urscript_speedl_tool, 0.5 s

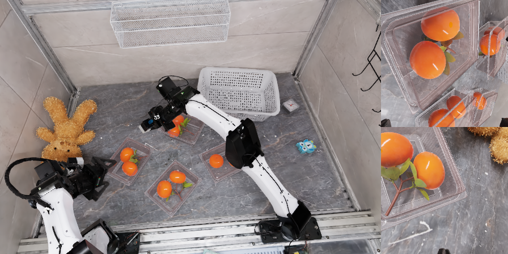R -176 769 500, -72 66 -19, -56 -41 72, 0. L -295 752 311, 45 66 60, 41 -75 52, 88. Camera 889, -2 83 55, 100 2 0

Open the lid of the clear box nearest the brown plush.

speedl(in_tool([0.002, 0.001, -0.001, -0.01, 0.00, 0.01]), a=5) # right
rq_move(255) # right
speedl(in_tool([0.001, -0.002, -0.001, 0.00, 0.00, 0.00]), a=5) # left
rq_move(10) # left
